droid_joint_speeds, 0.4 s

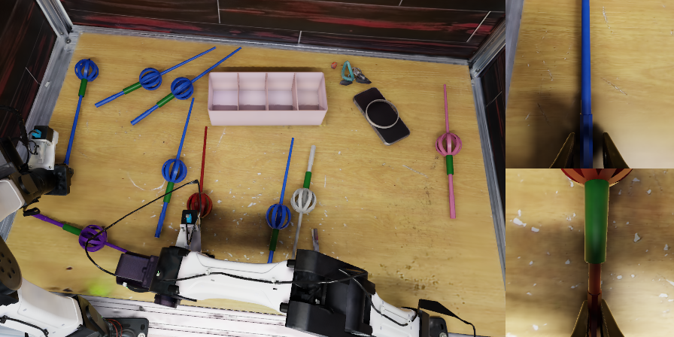R joints 78 130 99 -57 20 81, 144 117 14, 34 -2 -94, -5 -100 1, 11. L joints 28 99 46 -6 17 26, 354 437 14, 57 -3 -82, -5 -100 1, 26. Camera 1 6 846, 40 -2 -92, 0 -100 2

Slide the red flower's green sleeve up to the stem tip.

[-0.08, -0.15, 0.26, -0.37, 0.01, -0.05, 0.91, -0.07, -0.33, 0.09, -0.42, 0.15, -0.24, 0.58]
